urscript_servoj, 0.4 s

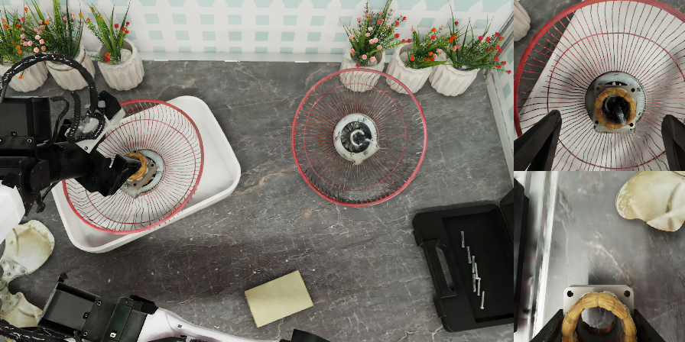R joints 72 139 117 -40 -14 -17, 141 257 48, -10 50 -86, 100 5 -8, 58. L joints -2 101 76 -27 27 30, 453 220 150, 51 -46 -73, -65 -76 2, 84. Camera 72 1 867, 43 -3 -90, -2 -100 2
servoj([1.2550, 2.4287, 2.0400, -0.6963, -0.2497, -0.2907]) # right
rq_move(94) # right
servoj([-0.0359, 1.7701, 1.3197, -0.4695, 0.4756, 0.5315]) # left
rq_move(23) # left

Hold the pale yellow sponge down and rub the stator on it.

servoj([1.2697, 2.4803, 2.0986, -0.6182, -0.1646, -0.2497]) # right
rq_move(130) # right
servoj([-0.0386, 1.7902, 1.2941, -0.4741, 0.4990, 0.5200]) # left
rq_move(26) # left
